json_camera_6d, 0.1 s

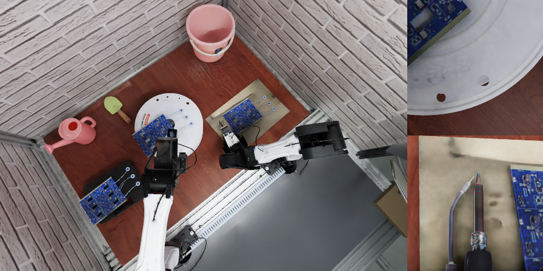R 116 4 918, -28 -55 79, 84 -53 -7, 30. L -108 83 735, 0 -13 99, 100 3 0, 40. Camera 918, 0 -22 -98
{"right": {"position": [0.116, 0.004, 0.918], "rotation": [-0.457, -0.643, -0.614, 0.843, -0.534, -0.068], "gripper": 0.030}, "left": {"position": [-0.108, 0.083, 0.735], "rotation": [0.033, -0.991, -0.126, 0.999, 0.034, 0.001], "gripper": 0.040}}

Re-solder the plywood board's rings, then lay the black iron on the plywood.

{"right": {"position": [0.115, -0.002, 0.889], "rotation": [-0.447, -0.643, -0.623, 0.846, -0.530, -0.060], "gripper": 0.000}, "left": {"position": [-0.108, 0.083, 0.735], "rotation": [0.034, -0.991, -0.127, 0.999, 0.034, 0.001], "gripper": 0.039}}
